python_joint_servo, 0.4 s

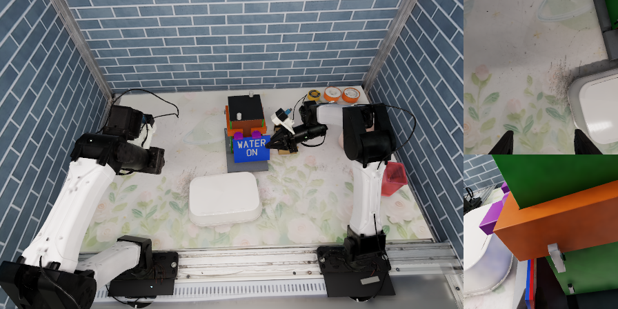R joints 8 128 86 -49 -72 -73, 377 -95 85, -14 94 -31, 95 3 -31, 4. L joints -10 59 63 -65 0 0, 236 263 216, 46 -9 -88, -18 -98 0, 57. Camera -179 35 836, 57 0 -82, -3 -100 -2
right.servo_j([0.141, 2.241, 1.498, -0.857, -1.252, -1.267])
right.gripper.move(0.004)
left.servo_j([-0.177, 1.030, 1.098, -1.142, 0.002, -0.005])
left.gripper.move(0.057)

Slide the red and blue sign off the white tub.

right.servo_j([0.142, 2.236, 1.491, -0.844, -1.243, -1.263])
right.gripper.move(0.020)
left.servo_j([-0.151, 1.083, 1.119, -1.207, 0.095, -0.157])
